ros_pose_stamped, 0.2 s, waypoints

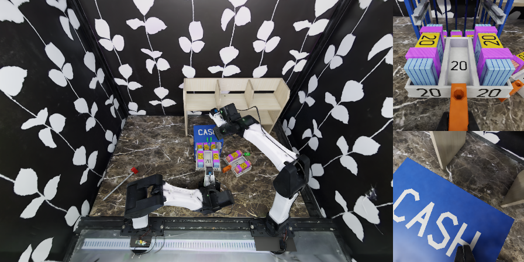R 413 -51 221, 49 34 -80, 57 -82 0, 2. L 216 -9 106, 92 -2 -39, -1 -100 2, 16. Camera -134 55 883, 64 0 -77, 1 -100 1
right_pose: {position: {x: 0.4128, y: -0.0514, z: 0.2209}, orientation: {x: -0.904, y: -0.286, z: -0.302, w: 0.093}}
right_gripper: {position: 0.0019}
left_pose: {position: {x: 0.2162, y: -0.0089, z: 0.1055}, orientation: {x: 0.833, y: 0.002, z: 0.554, w: 0.011}}
left_gripper: {position: 0.0159}

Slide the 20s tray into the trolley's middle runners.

right_pose: {position: {x: 0.4113, y: -0.0542, z: 0.2161}, orientation: {x: -0.909, y: -0.283, z: -0.291, w: 0.090}}
right_gripper: {position: 0.0030}
left_pose: {position: {x: 0.2244, y: -0.0110, z: 0.1034}, orientation: {x: 0.829, y: 0.009, z: 0.559, w: -0.001}}
left_gripper: {position: 0.0000}
